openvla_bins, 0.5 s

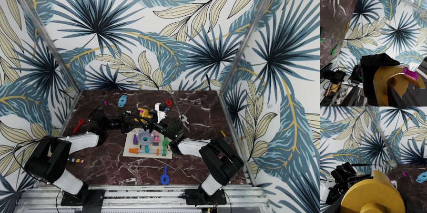R -90 46 760, -86 -50 14, 33 -32 89, 67. L -113 76 780, 99 -11 8, -6 -90 -43, 43. Camera 890, 1 -62 -79

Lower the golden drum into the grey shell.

128 129 128 129 128 127 153 128 129 128 127 129 129 0
